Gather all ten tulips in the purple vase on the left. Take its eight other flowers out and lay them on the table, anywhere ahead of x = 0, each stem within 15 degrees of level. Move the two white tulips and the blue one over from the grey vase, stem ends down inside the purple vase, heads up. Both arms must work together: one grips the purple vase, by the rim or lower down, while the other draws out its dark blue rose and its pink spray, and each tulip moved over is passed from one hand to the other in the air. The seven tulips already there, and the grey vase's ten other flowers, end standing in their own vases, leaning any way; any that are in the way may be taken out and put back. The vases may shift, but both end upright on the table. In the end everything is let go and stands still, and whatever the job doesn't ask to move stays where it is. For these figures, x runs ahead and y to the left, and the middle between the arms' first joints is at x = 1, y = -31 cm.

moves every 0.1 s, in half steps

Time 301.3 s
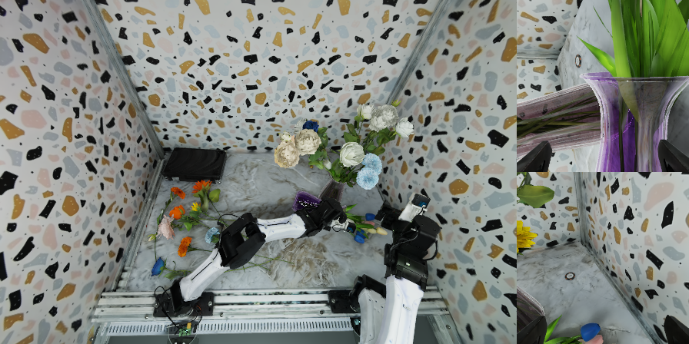C550 R624658344545526585588499453093 L581699366559554561478583448083

L499582515494498513500
L495582517495498515500
L496582518495498515500
L497586520493498515500
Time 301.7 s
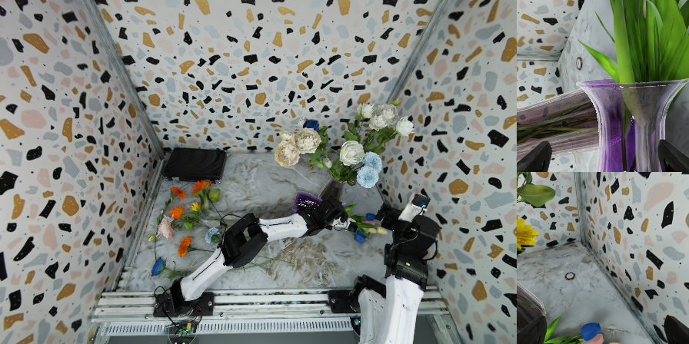C550 R624658344545526585588499453093 L583699367559553561479583448083

L495590521493498515500
L491588516493498515500
L485586512493498515500
L483584511493498517500
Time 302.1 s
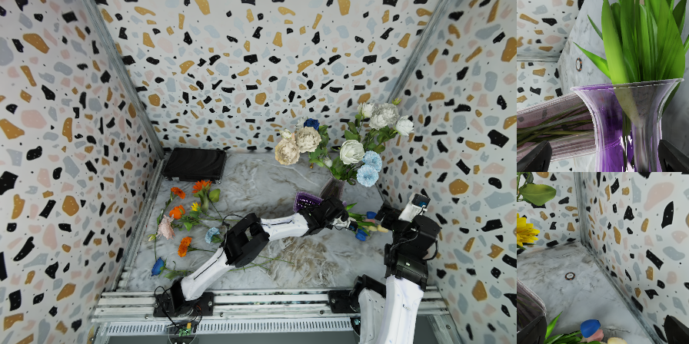C550 R624658344545526585588499453093 L584700368559553561479583448083

L484580510493498515500
L484578510493498515500
L484578510493498515500
L484574508495498515500
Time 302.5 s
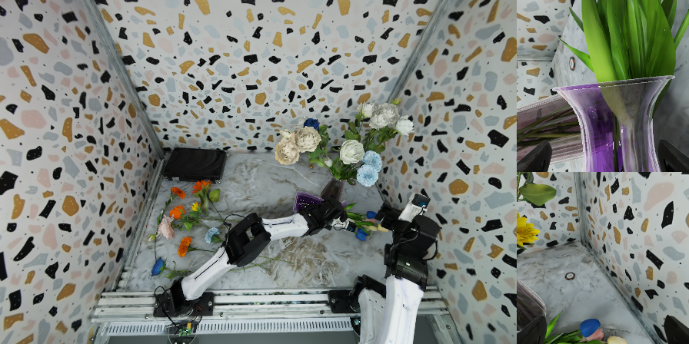C550 R624658344545526585588499453093 L583706370557556560477581447083

L486552503496498512500
L497514492
L505496483
L505496483
L503496486
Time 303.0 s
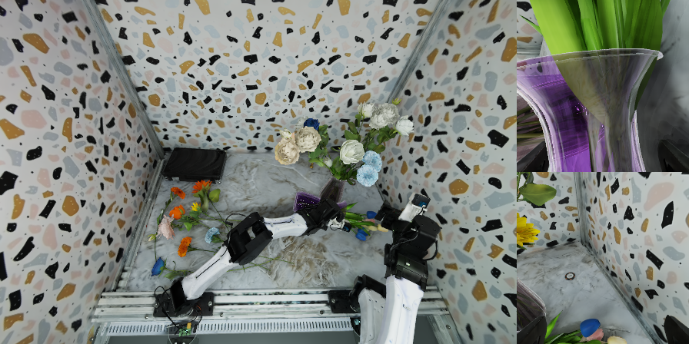C550 R624658344545526585588499453093 L581711372554558561475580446083

L502496489
L502496489
L501496491
L501496491
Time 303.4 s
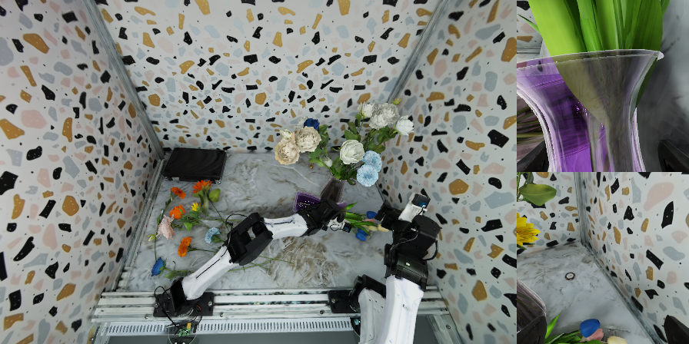C550 R624658344545526585588499453093 L581711371554558561475580446083

L502496493
L502496493
L502496493
L502496495
L501496497
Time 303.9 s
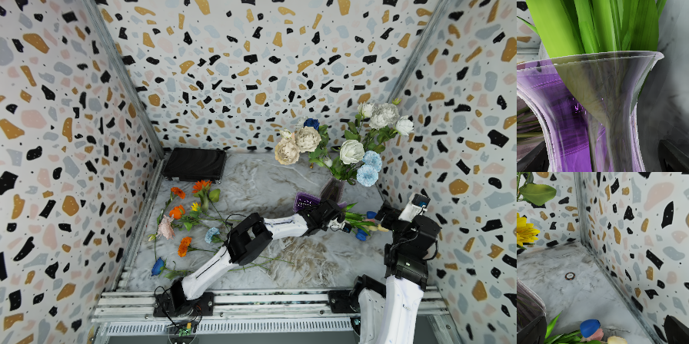C550 R624658344545526585588499453093 L581711371553559561474580446083

L501498497
hold
hold
hold
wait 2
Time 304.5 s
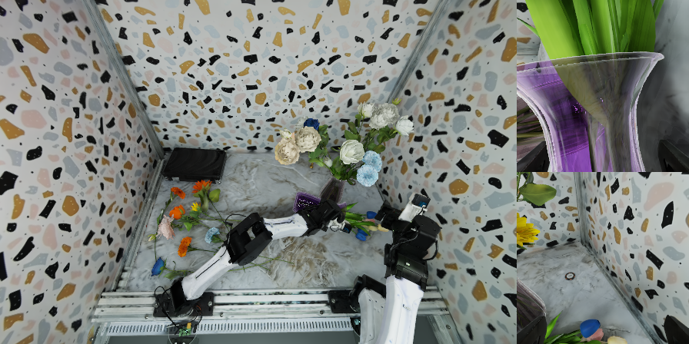C550 R624658344545526585588499453093 L581711370554559560473580446083

hold
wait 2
L503498501499500498492
L503498501499500498492
L501500502500500500484
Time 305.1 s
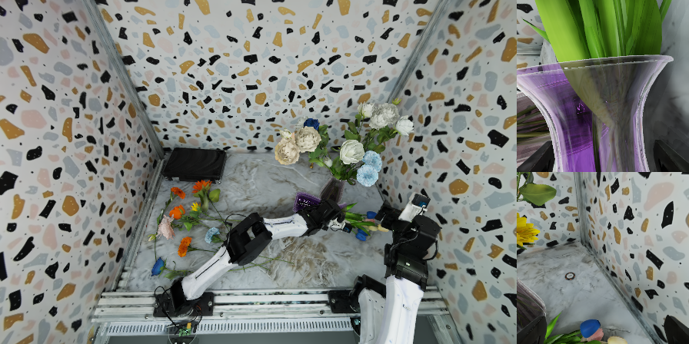C550 R624658344545526585588499453093 L581710370555558560475580446074

L500504500500500500484
L498506501499500503484
L498506501499500503492
L498506501499500503492
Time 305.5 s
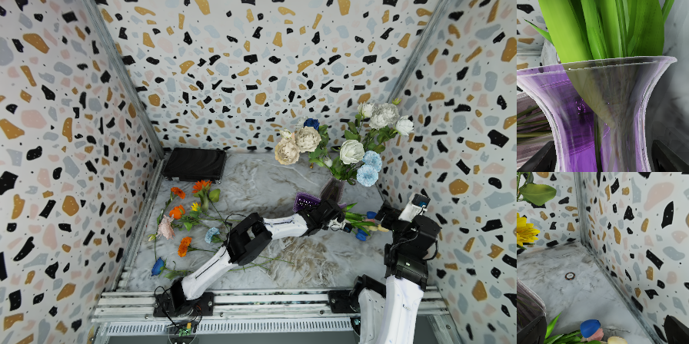C550 R624658344545526585588499453093 L582710370555558560475580446073

L498506501499500503492
L498506501
L498504501
L498504501
L498504501
L498504501
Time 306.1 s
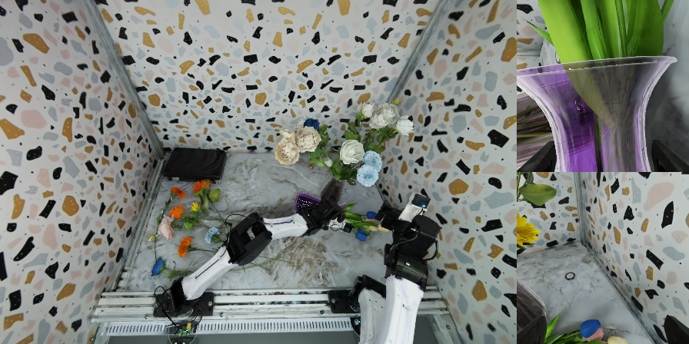C550 R624658344545526585588499453093 L581710370555558560475580445073

L499504503
L499504503
L499504503
L499504503
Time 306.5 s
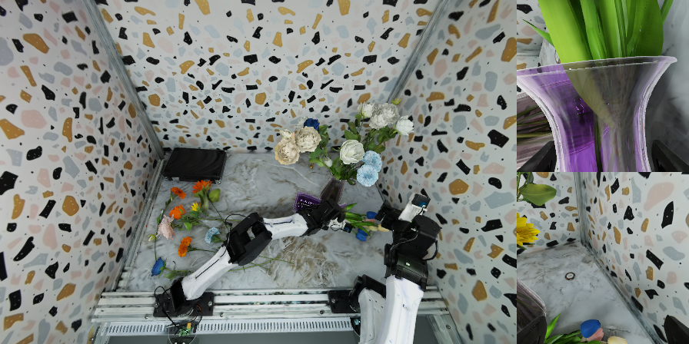C550 R624658344545526585588499453093 L581710370554559560474579445073

L499504503
L501504502
L499504503
L497502492
L493502481
L493502481
L491502476
L489502470
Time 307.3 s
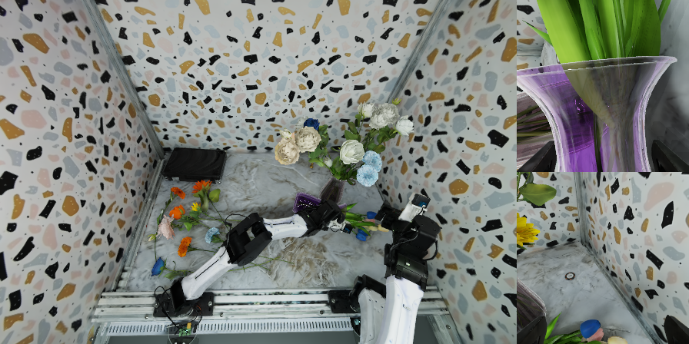C550 R624658344545526585588499453093 L581710369555558561475580446073

L488502466
L489502470
L490502472
L489500470
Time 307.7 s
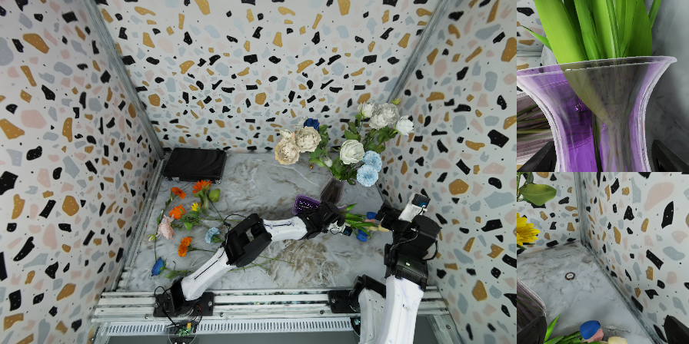C550 R624658344545526585588499453093 L581710367555558561475581446073

L488500466
L489500468
L489500476
L491500482
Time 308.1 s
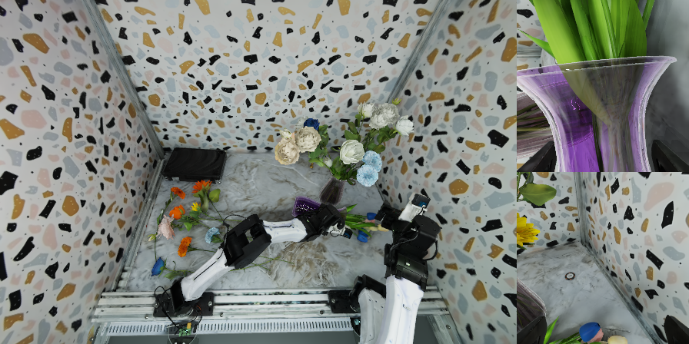C550 R624658344545526585588499453093 L580710365555558561474580446073

L492500484
L492500484
L493500486
L493500488
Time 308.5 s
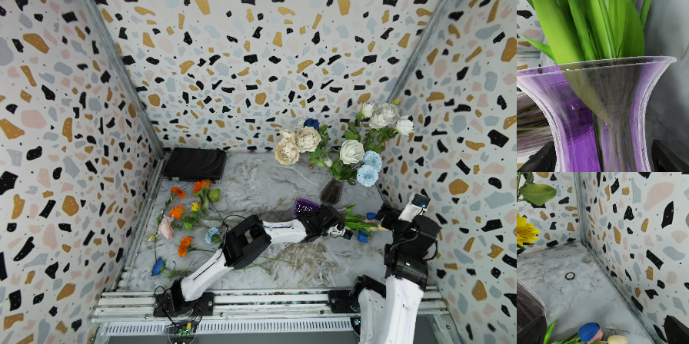C550 R624658344545526585588499453093 L580710363555558560474580446073

L495500493
L495500498
hold
hold
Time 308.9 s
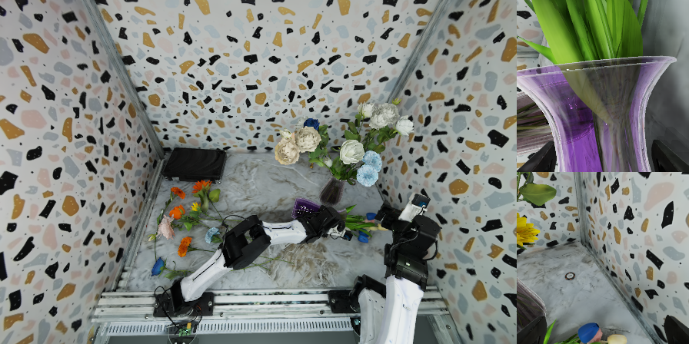C550 R624658344545526585588499453093 L579710362554559560474580446073

hold
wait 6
L499500503500498500521
L499500503500498500521
L501496504501498497514
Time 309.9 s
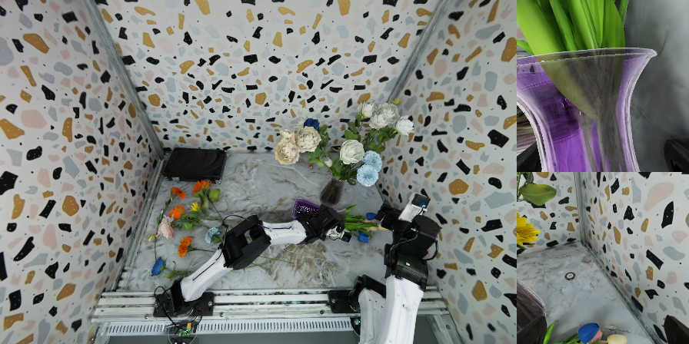C550 R624658344545526585588499453093 L578712362553561559471578444093

L509484507504498492500
L511484507504500492500
L510484505504500492500
L510484505504500492500
L510482505504500492500
L511486507498496494500
L512490509493494498500
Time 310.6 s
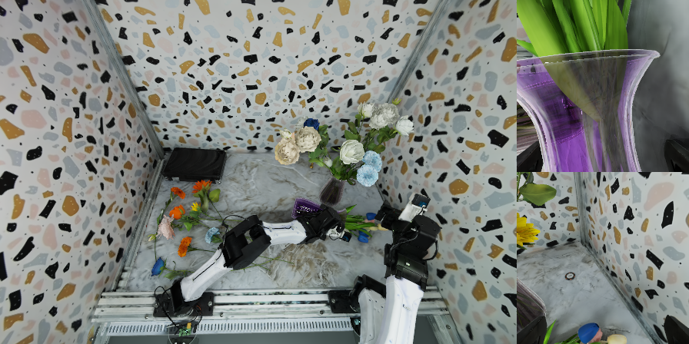C550 R624658344545526585588499453093 L578711362553561559472578444093

L514494510487490500500
L512504510482488504500
L505532507479486512500
L499546503476486517500
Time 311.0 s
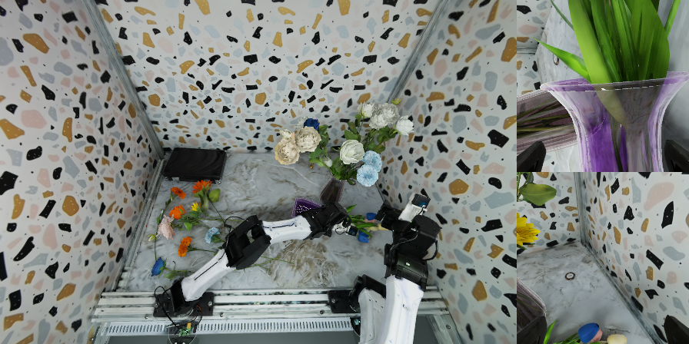C550 R624658344545526585588499453093 L582706363551563558476575439093

L495548504474486518500
L492546503474486518500
L488544502476488517500
L485544501478488516500
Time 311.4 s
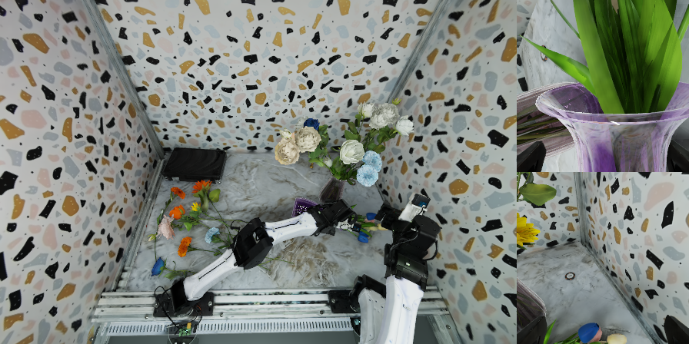C550 R624658344545526585588499453093 L584707364545570555477569431093

L481542500484492514500
L481542500487494511500
L481540500491496510500
L486534503492496507500
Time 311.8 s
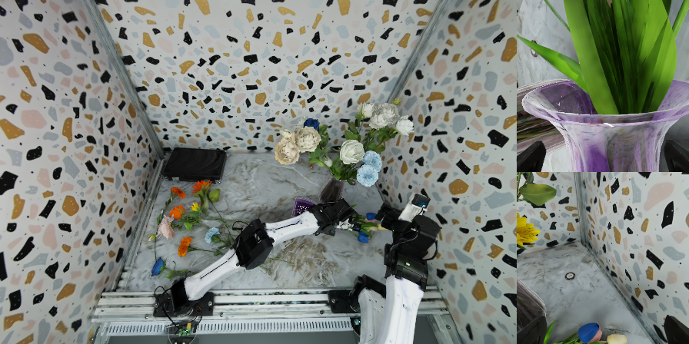C550 R624658344545526585588499453093 L583709364542573554477566428093

L489532504494498506500
L491528505496498506500
L495518504
L501504502
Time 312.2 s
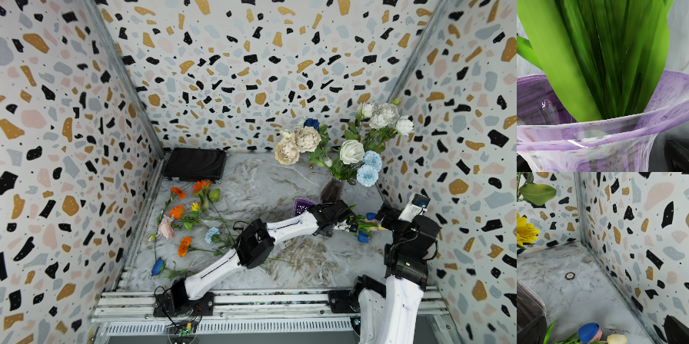C550 R624658344545526585588499453093 L581713364538576552476563426093

L504492501
L506488500
L504494499
hold
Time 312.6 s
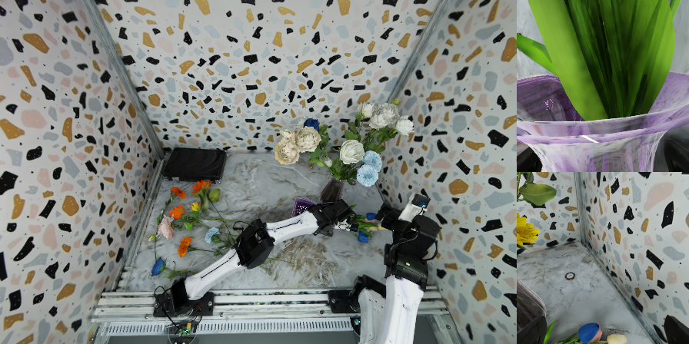C550 R624658344545526585588499453093 L581712364539576552476563426093

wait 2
L502500499500500500492
L502500499500500500492
L502500499500500500484
L502500499500500500484
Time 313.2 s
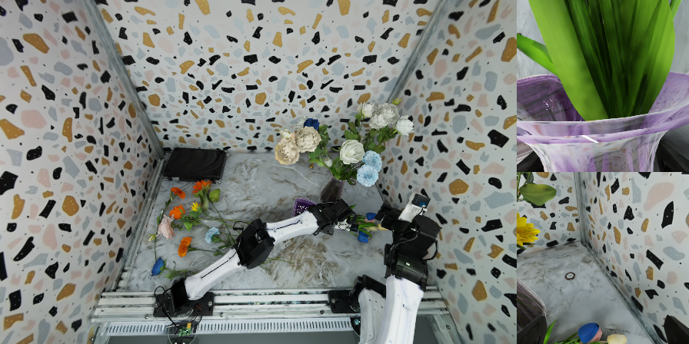C550 R624658344545526585588499453093 L581712364539576552476563426076

L502500499500500500484
L499504498500500500484
L499504498500500500492
L499504498500500500492
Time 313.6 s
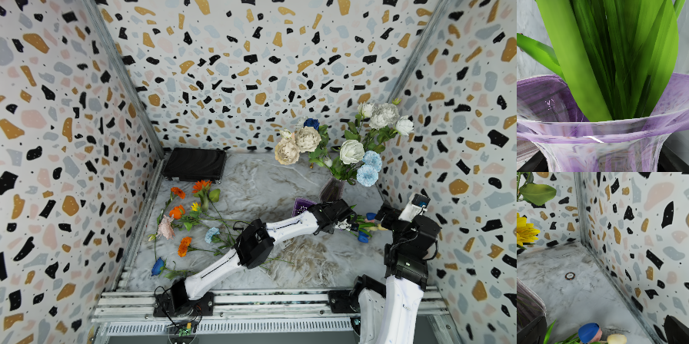C550 R624658344545526585588499453093 L581712365539575553477564426072

L499504498500500500492
hold
hold
hold
hold
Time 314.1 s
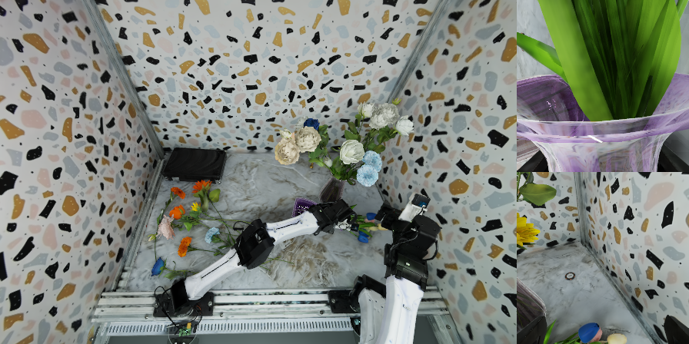C550 R624658344545526585588499453093 L582712365539575553477564427072

L499504496
L499504496
L499504496
L499504496
L499504496
L499504496
L499504496
L499504496
L499500496495502498490
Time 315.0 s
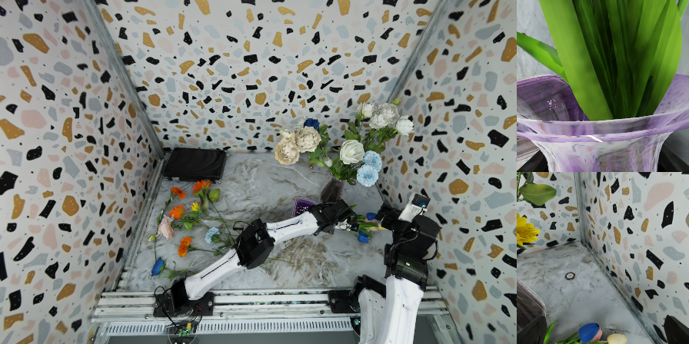C550 R624658344545526585588499453093 L582712365540575554477565427072

L499494496495502493490
L499490496494502489490
L499486498491500486490
L501480502489498483490
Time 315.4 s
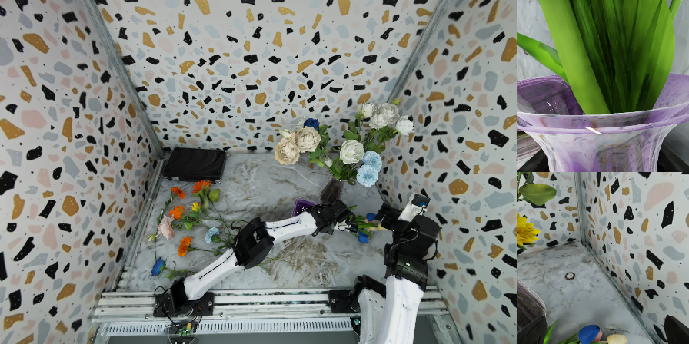C550 R624658344545526585588499453093 L581712364543574553477565428072

L501476502489496481490
L501474502488496479490
L501470504487494477490
L501468504487494475490
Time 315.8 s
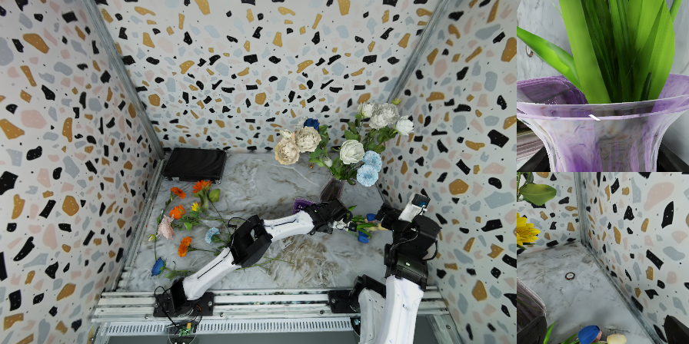C550 R624658344545526585588499453093 L581711364547572550479564426072

L502466506489492474490
L502464506489492474490
L500460506489492474490
L500458506489494474490
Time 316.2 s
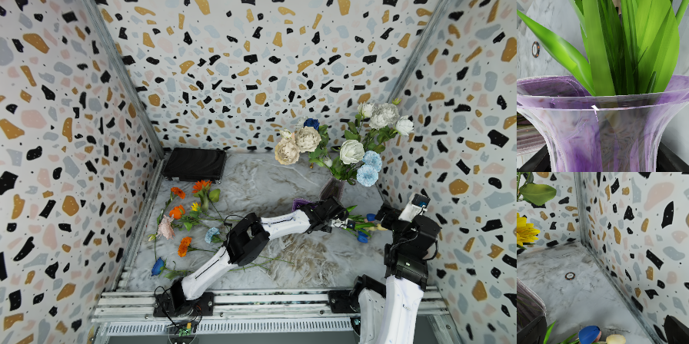C550 R624658344545526585588499453093 L580709364552570548484564424072

L498456507489494474490
L497454510489492474490
L496450512488492472490
L498450513491490476490
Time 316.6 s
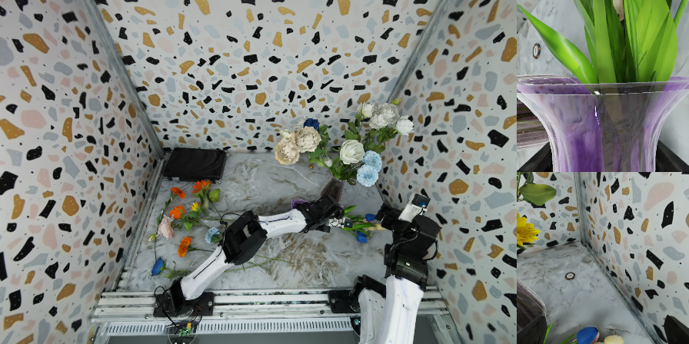C550 R624658344545526585588499453093 L579709363556569545486562422072

L503452514492490477490
L505452515495490481490
L507452512496490482490
L507452512496492484490
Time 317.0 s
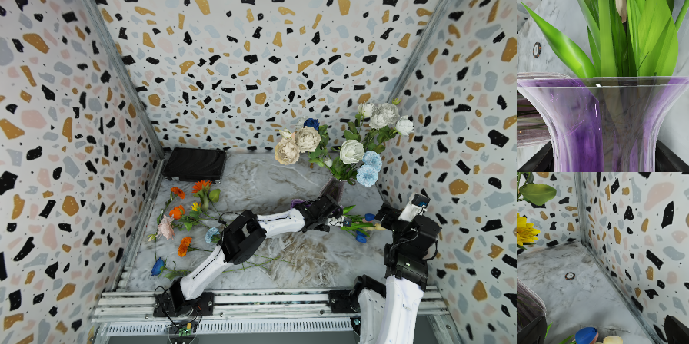C550 R624658344545526585588499453093 L578708364557569544488560421072

L505452513496492484490
L507454512499492485490
L508456510500494487490
L507458508503496490490
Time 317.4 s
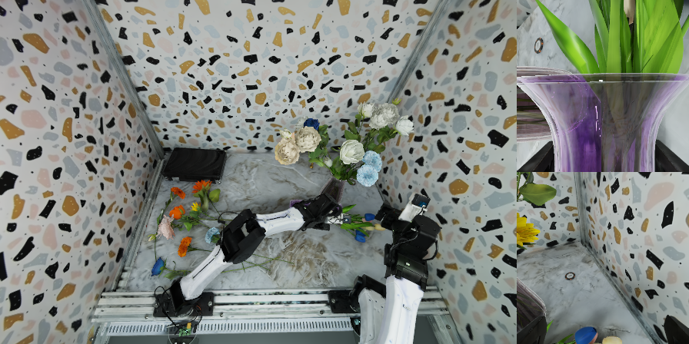C550 R624658344545526585588499453093 L578708364558569544493558419072

L508460506506500492490
L510462505508500493490
L511464507508502493490
L511464507511502494490
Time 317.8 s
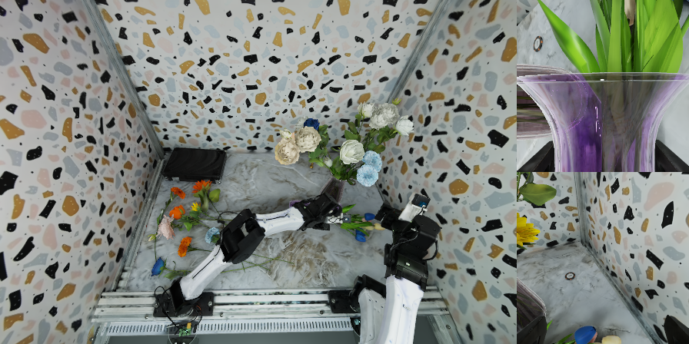C550 R624658344545526585588499453093 L578707364558569543494556418072

L511464507511502494490
L511466507511502494490
L511466507511502494490
L511466507509502495490
L509468507509502495490
L509468507509502495490
L507472508509500495490
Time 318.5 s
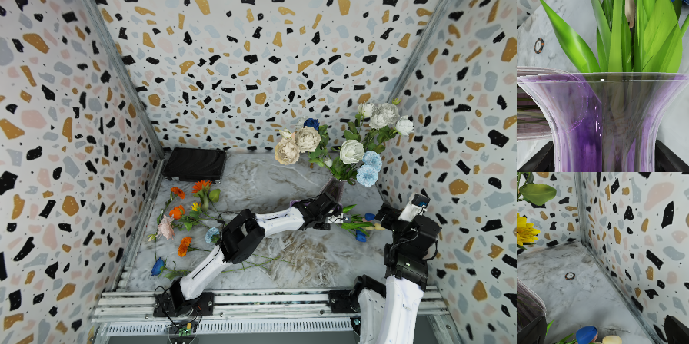C550 R624658344545526585588499453093 L578707364559569543494556418072

L507474508509500495490
L505478509507500495490
L505484509505500496490
L503490508
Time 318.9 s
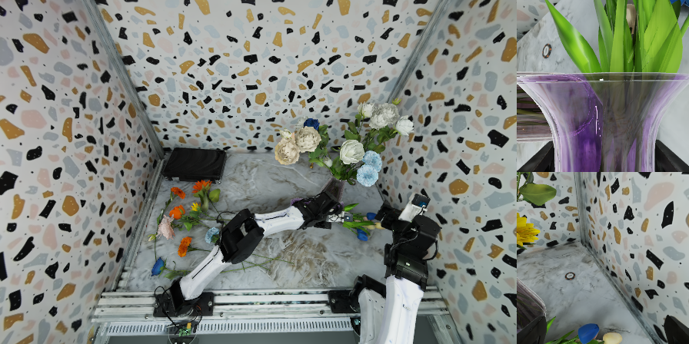C550 R624658344545526585588499453093 L579704365560567544494558419072

L501496504
hold
hold
hold
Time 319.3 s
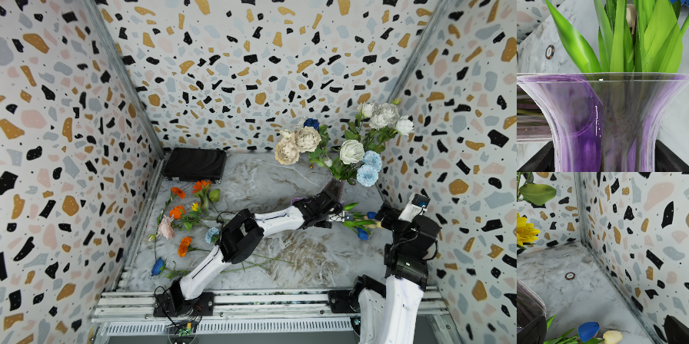C550 R624658344545526585588499453093 L579703365560566544495559420072

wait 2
L499500496505498496490
L498496494509498495490
L494496494514496491490
L491498493516496490490
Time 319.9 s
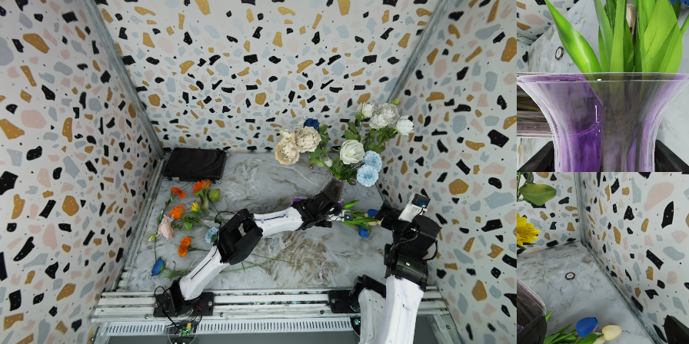C550 R624658344545526585588499453093 L579701365562561549498563422072

L492504490516496490490
L493504492517496489490
L492502496517496489490
L491500499519496487490
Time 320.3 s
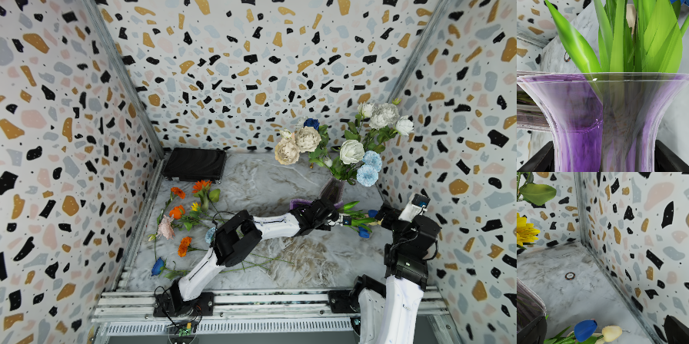C550 R624658344545526585588499453093 L578701363564555554502569427072

L492496503521494486490
L492492503521494486490
L491490503521494486490
L488490502521494486490
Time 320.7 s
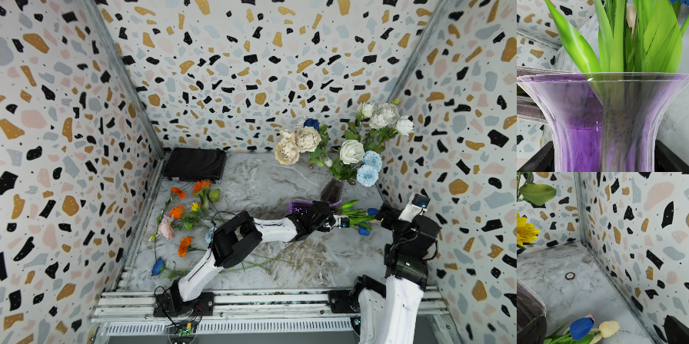C550 R624658344545526585588499453093 L577700364566546560508574434072

L488490502520494484490
L488490502522494484490
L484492502522494484490
L481490500522494486490
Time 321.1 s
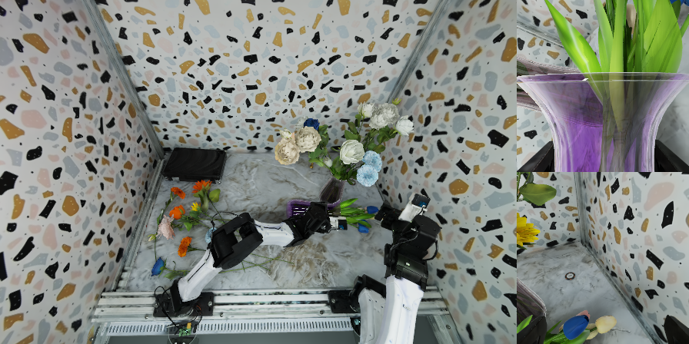C550 R624658344545526585588499453093 L575699364567537565514579441072

L485492501517496488490
L485488501515498488490
L485486501515498488490
L485490499513500489490
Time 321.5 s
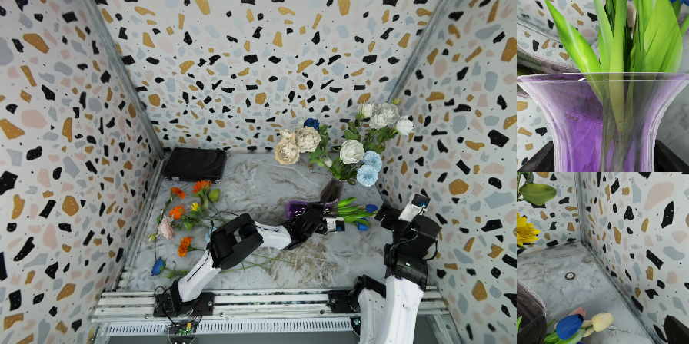C550 R624658344545526585588499453093 L573698364567530568519582446072

L489496498510500492490
L492502496507500495490
L494504496
L492508496
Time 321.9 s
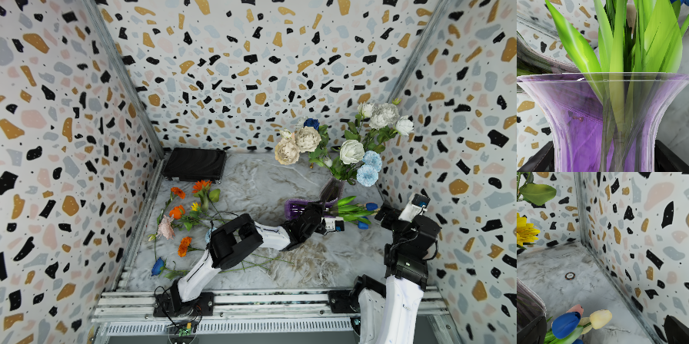C550 R624658344545526585588499453093 L573696364568526569521583448072

L492510496
L495510498
L497506499
hold
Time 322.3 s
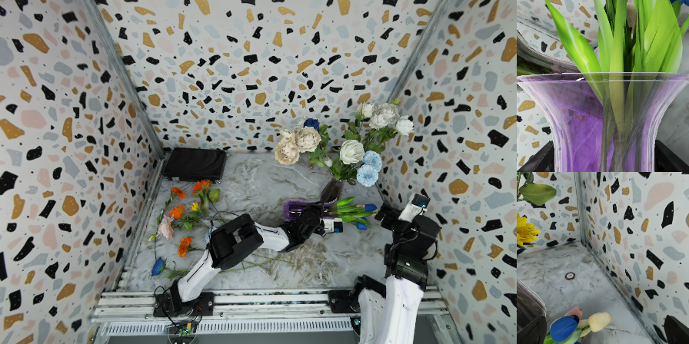C550 R624658344545526585588499453093 L572697364568525569521583449072

hold
L501506497
L501508497
L499508498
L500508500
L500508500
L500506500
L500506500
L481504507501504497490
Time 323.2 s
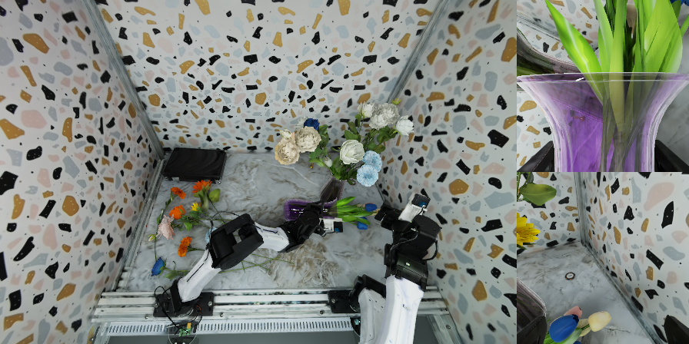C550 R624658344545526585588499453093 L572697364568524569521584449072

L462504514505508496490
L443500518506512494490
L434484530507512491490
L432482535504514488490
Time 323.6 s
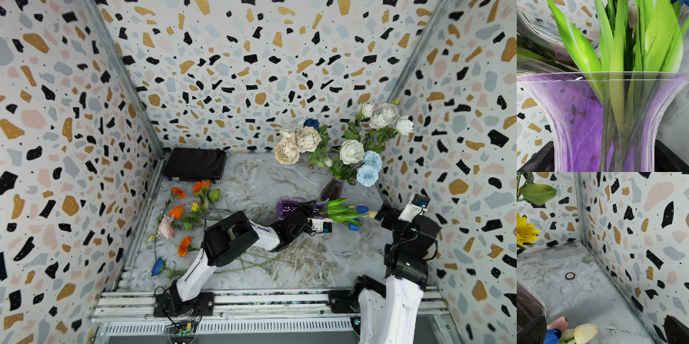C550 R624658344545526585588499453093 L563698366571522567520584450072

L437484531505516490490
L442484523503520490490
L446486515501524491490
L447486513500526494490
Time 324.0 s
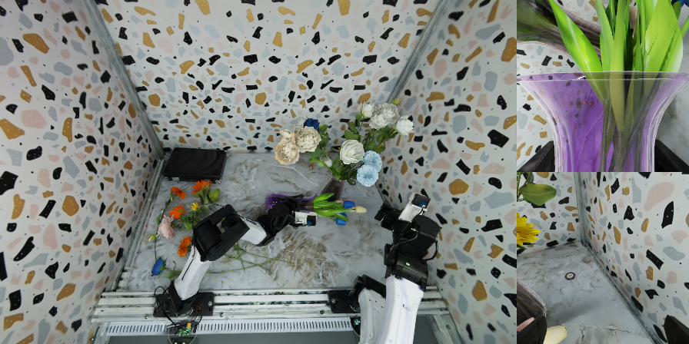C550 R624658344545526585588499453093 L551698372575520564520584450072

L447488513500524494490
L445490513500524494490
L445490511500524494490
L446490511500522494490
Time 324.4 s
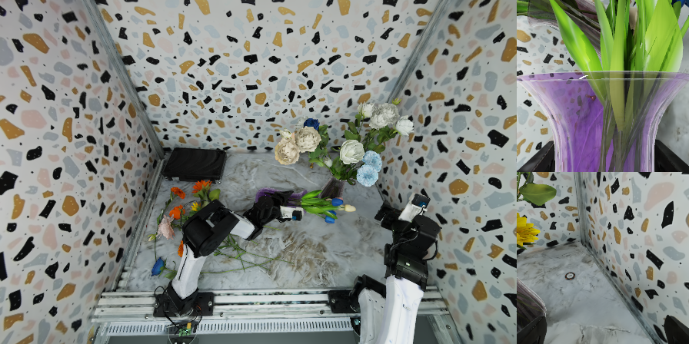C550 R624658344545526585588499453093 L540697377579520558518583448072

L445492511501520496490
L447490513500518494490
L447490513500516494490
L446490515499512492490
